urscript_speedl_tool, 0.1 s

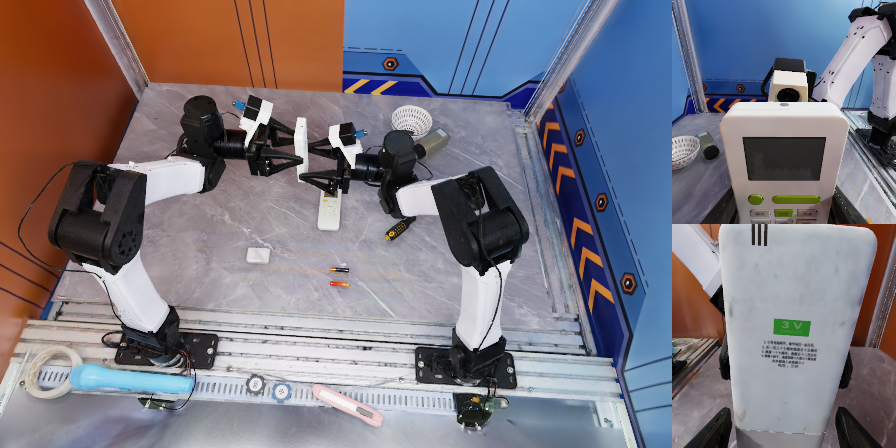R -48 635 516, -100 -5 7, 7 -5 100, 69. L -67 596 517, 100 0 -7, -7 -3 -100, 54. Camera 842, 1 86 50, 100 -1 0

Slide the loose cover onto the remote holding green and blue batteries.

speedl(in_tool([-0.009, -0.004, 0.005, 0.00, -0.03, 0.04]), a=5) # right
rq_move(61) # right
speedl(in_tool([0.000, 0.000, 0.000, 0.01, -0.01, -0.02]), a=5) # left
rq_move(220) # left
